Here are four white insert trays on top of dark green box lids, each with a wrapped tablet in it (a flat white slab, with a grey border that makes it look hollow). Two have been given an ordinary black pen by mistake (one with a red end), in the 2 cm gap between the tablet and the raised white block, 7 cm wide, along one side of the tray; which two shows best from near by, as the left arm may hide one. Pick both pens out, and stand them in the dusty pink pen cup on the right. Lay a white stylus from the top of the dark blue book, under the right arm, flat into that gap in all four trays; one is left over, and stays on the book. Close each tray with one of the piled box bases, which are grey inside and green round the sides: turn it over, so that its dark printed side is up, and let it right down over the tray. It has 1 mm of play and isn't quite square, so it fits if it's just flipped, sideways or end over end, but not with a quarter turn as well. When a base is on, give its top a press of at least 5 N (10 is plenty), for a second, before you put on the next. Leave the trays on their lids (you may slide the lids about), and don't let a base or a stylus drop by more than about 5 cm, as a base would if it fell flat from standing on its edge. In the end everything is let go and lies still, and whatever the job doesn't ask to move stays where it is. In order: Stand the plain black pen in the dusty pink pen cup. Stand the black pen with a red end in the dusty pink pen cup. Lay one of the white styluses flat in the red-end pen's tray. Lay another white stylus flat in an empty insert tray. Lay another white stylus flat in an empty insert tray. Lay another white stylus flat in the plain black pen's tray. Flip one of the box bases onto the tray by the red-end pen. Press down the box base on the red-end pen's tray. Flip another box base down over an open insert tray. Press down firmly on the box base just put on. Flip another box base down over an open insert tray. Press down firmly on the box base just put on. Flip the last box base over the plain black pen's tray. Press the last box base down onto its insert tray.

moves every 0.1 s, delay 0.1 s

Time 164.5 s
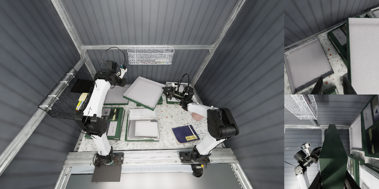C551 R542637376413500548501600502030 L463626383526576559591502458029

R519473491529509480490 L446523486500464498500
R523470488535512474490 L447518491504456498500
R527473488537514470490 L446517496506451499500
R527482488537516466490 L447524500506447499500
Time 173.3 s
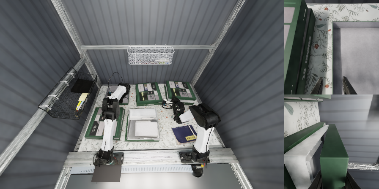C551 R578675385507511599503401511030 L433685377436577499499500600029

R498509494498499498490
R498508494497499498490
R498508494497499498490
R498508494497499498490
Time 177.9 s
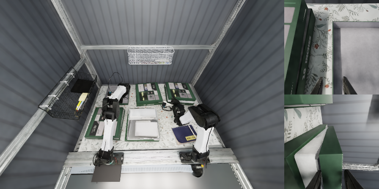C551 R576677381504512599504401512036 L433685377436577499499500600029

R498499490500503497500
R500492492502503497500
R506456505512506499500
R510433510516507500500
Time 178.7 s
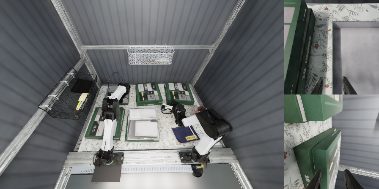C551 R572675374499527596502404527036 L433685377436577499499500600029

R532450523498530523500
R538462523492535528500
R543464522490539533500
R545464522489541535500
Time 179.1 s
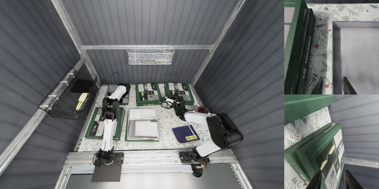C551 R574669379510543590529412538036 L433685377436577499499500600029

R547467520488542535500
R545475519486541535500
R541489518484539535500
R538497517482537535500
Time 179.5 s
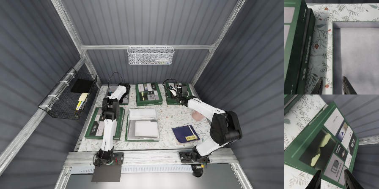C551 R585663385520567571571440536036 L433685377436577499499500600029

R534497517483535533500
R531493519485533532500
R526490518489529527500
R523490517492524523500
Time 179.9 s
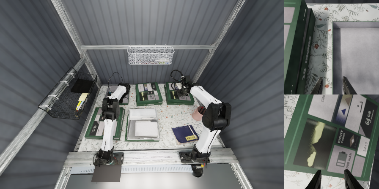C551 R593667388512590543596479517036 L433685377436577499499500600029

R519498516496518516500
R517505518500513511500
R515507520505508504500
R514505525509504499500
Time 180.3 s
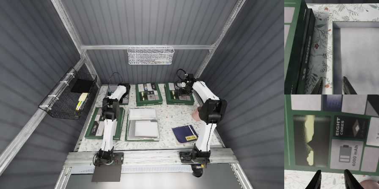C551 R596672386499597524600502498036 L433685377436577499499500600029

R514495529513501495500
R516491531514500493500
R517487532515500492500
R518486533516500492500
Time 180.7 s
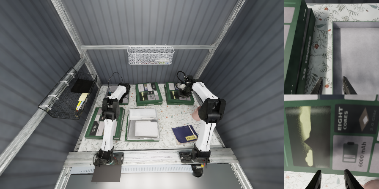C551 R595675384495598521600506495036 L433685377436577499499500600029

R518487533515499492500
R518486532515499492500
R517486530514499492500
R515486527513499493500
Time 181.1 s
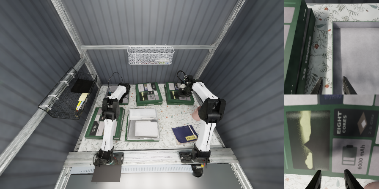C551 R596675386497597524600504495036 L433685377436577499499500600029

R511488523511500495500
R506491518509500497500
R502494512506500498500
R500497506503500499500
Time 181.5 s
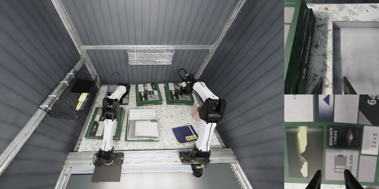C551 R599673391501595532600500496036 L433685377436577499499500600029

R499498502
R498499500
R498499500
R498500499
hold
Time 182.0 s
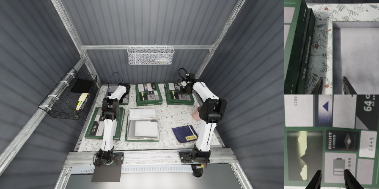C551 R600672393502594534600499496036 L433685377436577499499500600029

R499501498
R499501498
R499501498
R499501498
R499501498
R500501498
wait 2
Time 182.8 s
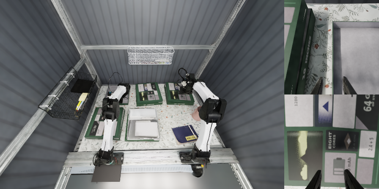C551 R600672392502594534600499496036 L433685377436577500499500600029

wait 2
R500507500 L500510500
R500514500 L502519500
R500520500 L502528500
R500523500 L502534499
R500519502 L502533500
R500516504 L502531500
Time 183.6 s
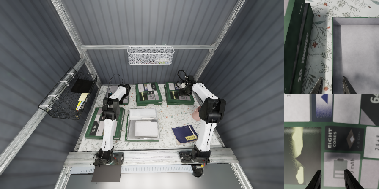C551 R600677391502595532600500496036 L433689378436577500499499600029

R500516502 L502526500
R500518500 L502521498
R500519498 L501517497
R500516498 L501516496497500500500
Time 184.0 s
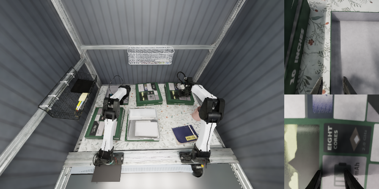C551 R599681391502594533600500496036 L433692379436577501499497600029

R500520497 L501515495496500500500
R500525495 L501515495496500500500
R500529494 L501514495496500500500
R500533493 L501510496
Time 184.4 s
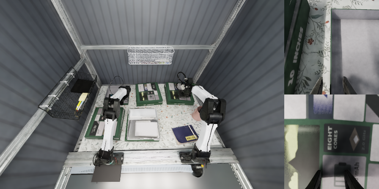C551 R599681391502593537600500496036 L433694378436577500499499600029

R499537491496500500500 L501504498
R499542490495500500500
R499542490494500501500
R500541490493500501500
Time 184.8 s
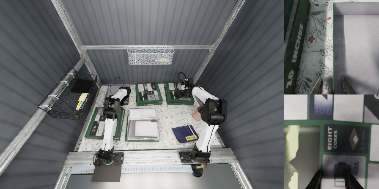C551 R599681391502592540600500496036 L433697377436577499499501600029

R500541490492500501500
R499542490492500500500
R499541490492500500500
R500541490492500500500
R500541490492500500500
R500542490492500500500
R499541490492500500500
R499541490492500501500
R500521496492500501500
R501501503492500500500
R500488504492500500500
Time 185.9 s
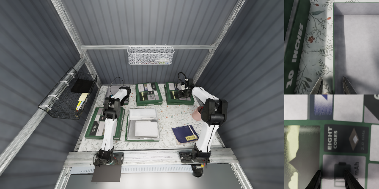C551 R599681391502593537600500496036 L433697377436577499499501600029

R500474504495500500500
R500469497
R500470494
R500484492
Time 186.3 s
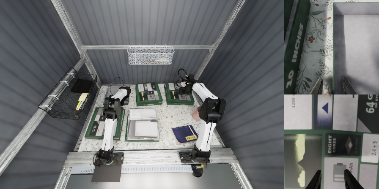C551 R600672394502593536600500496036 L433697377436577499499501600029

R500494492
R500499494
R500499498
R500498500
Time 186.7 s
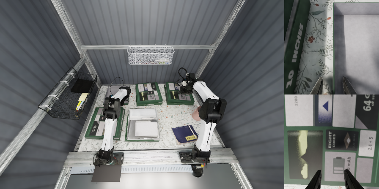C551 R600671392502594533600500496036 L433697377436577499499501600029

R500497501
R500497502
R500498501
hold
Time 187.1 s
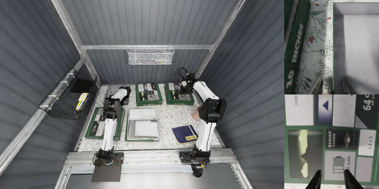C551 R600671392502594533600500496036 L433697377436577499499501600029

hold
hold
R493496495504497497526 L500499501500500500470
R485492490507494494526 L500499501500500500470
R470483479512488489513 L500499501501500500488
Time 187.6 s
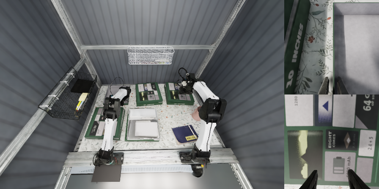C551 R599673391502594533600499496055 L433697377437577499499501600007

R459466477520482484500
R451452475527477480500
R448447476532475477500
R449450477533475476500 L500487500502500500498
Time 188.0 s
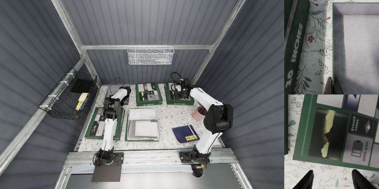C551 R585668378506589544598486515061 L433697377437577499499501600002

R450454476532476475500 L499475500503500500498
R451456475532477474500 L499456500506500500498
R451456474532478474500 L499439501509500501498
R451457471533478474500 L500427503512501501498
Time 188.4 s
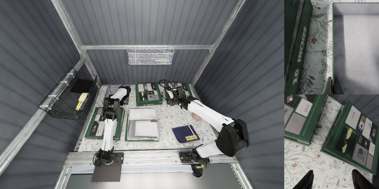C551 R565658366506572569584458536061 L433692377437578499499500600002

R451458470534478475500 L501423504513502501498
R450462468534478475500 L509424504511509502498
R449463467534478476500 L516427503509516503498
R447464466535479476500 L528437501505527505498
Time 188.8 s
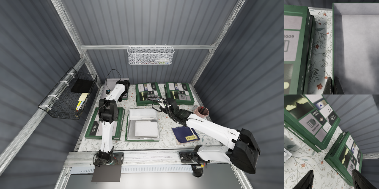C551 R545651353496549587557429542061 L435671376439579509502490599002

R447464464535479477500 L537445501502536506498
R449464464534479479500 L541456501500541507498
R451465466533480480500 L542463505500543507498
R457470471530483483500 L543467508500544506498
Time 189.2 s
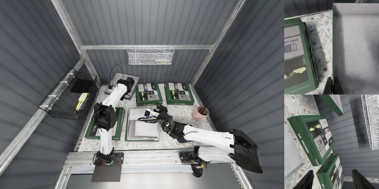C551 R523645338474522594522407528061 L449655372445578531541493591002

R461475474526485484500 L546467510500544505498
R466478484523488487500 L549466510500545504498
R467478492520489489500 L551466510501545503498
R472483508515493493500 L547469509501541502498
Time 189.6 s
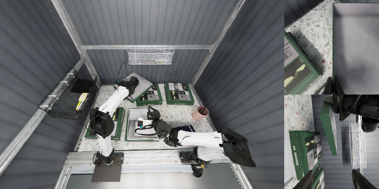C551 R511642332463509592504401511061 L461648371457578546573499569002

R474482520511494498500 L543472509501537501498
R481480522508496502500 L533476510502529500498
R488482520505498503500 L527478511504522499498
R493486509504498503500 L520477513507514497498
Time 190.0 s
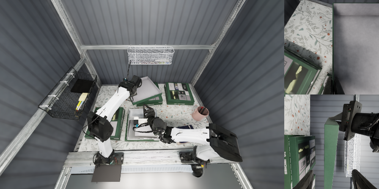C551 R504641337459504591497400503061 L471645370472581552591506540002

R494489503503498503500 L515476514509508496498
R497493501502498502500 L512476514510505495498
R498494501502499502500 L511476514511503494498
R499493501502499502500 L510477514511502494498
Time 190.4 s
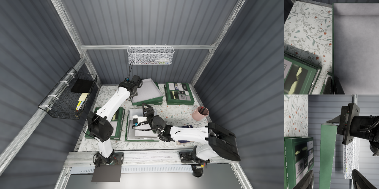C551 R503639338458503591497400502061 L473645370475582552594509533002

R499493501502500502500 L510477514511502494498
R499493501502500502500 L509480513510501495498
R499494501 L507485510507501496498
R500496501 L505492507504500497498
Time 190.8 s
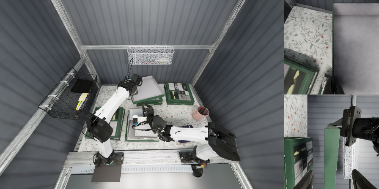C551 R502638338457502590498400501061 L474640372478579558595503532002

L502498504
L500502501
L499503500
L499504500
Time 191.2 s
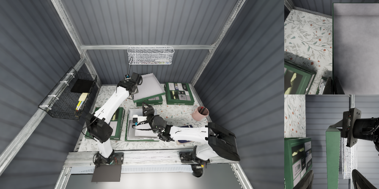C551 R503638338457501590499400500061 L476638373480577560595500531002

L499504500
L499504500
L499503500
L499503500
L500503500
L500503500
R495500510 L500503500
R489498520500499501500 L500503500
R485498529 L500503500
R484499532 L500503500
R485501524 L500503500
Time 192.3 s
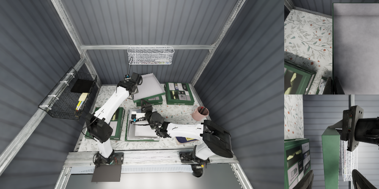C551 R500636345458499591501400500061 L476638373480577560595500531002

R487502518 L500503500
R492504508498498499500 L500503500
R495504503 L500502500
R498505500
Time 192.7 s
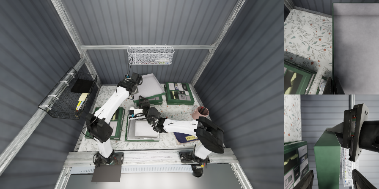C551 R496636351457499590501400499061 L475638373480578560595500531002

R499504499
R499503500
R499503500
R499503500
